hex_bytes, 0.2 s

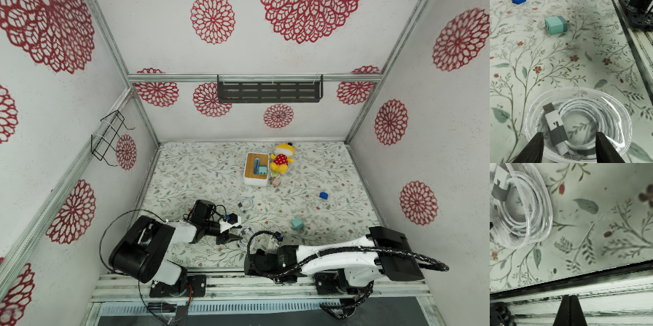R 53 815 197, -26 92 30, 84 37 -39, 0. L -25 830 317, 89 46 3, 6 -6 -100, 44. Camera 879, 0 77 64, 100 0 0

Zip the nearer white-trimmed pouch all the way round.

7936C188480F8EC7C2FFF7CD8048307F28307F6860
